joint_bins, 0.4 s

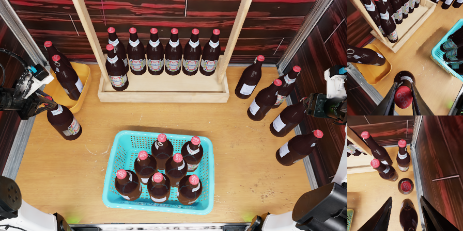R joints -34 91 90 -52 -18 -23, 370 -487 265, 64 -6 -77, -9 -100 0, 57. L joints 22 99 101 -77 38 67, 370 343 262, 41 -48 -77, -76 -64 -1, 29. Camera -7 -12 867, 48 -4 -88, -1 -100 3

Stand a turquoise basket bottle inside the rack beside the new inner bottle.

128 128 128 128 128 128 154 129 123 111 141 128 129 0
